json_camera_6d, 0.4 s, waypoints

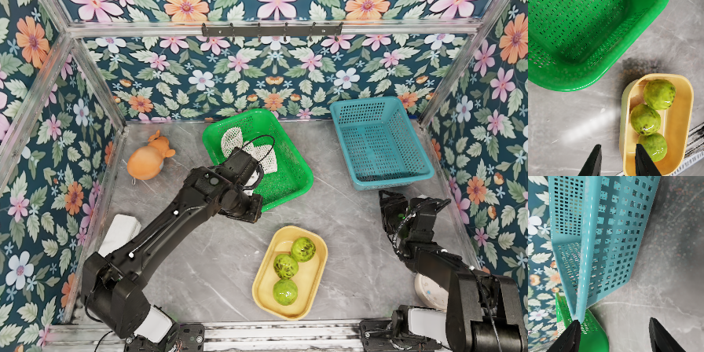R 358 76 972, -11 -46 88, 28 84 47, 58. L -29 96 842, 34 34 88, 91 14 -40, 29. Camera 965, 0 -53 -85
{"right": {"position": [0.358, 0.076, 0.972], "rotation": [0.954, -0.297, -0.036, 0.278, 0.836, 0.473], "gripper": 0.058}, "left": {"position": [-0.029, 0.096, 0.842], "rotation": [0.260, -0.931, 0.258, 0.905, 0.142, -0.401], "gripper": 0.029}}

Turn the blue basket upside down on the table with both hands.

{"right": {"position": [0.335, 0.060, 0.972], "rotation": [0.976, -0.179, 0.124, 0.074, 0.809, 0.584], "gripper": 0.058}, "left": {"position": [-0.032, -0.026, 0.808], "rotation": [0.184, -0.982, -0.050, 0.866, 0.187, -0.463], "gripper": 0.052}}
